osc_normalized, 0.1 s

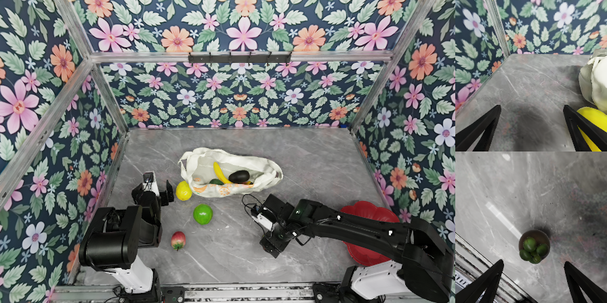R 164 -91 71, 12 14 -98, 74 -67 -1, 89. L 372 346 86, 94 18 -28, 17 -98 -7, 95. Camera -115 69 882, 63 -1 -78, -2 -100 0

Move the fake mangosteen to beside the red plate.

[0.006, 0.002, -0.046, 0.000, 0.000, 0.000, -0.86, 0.000, 0.000, 0.000, 0.000, 0.000, 0.000, -1.00]
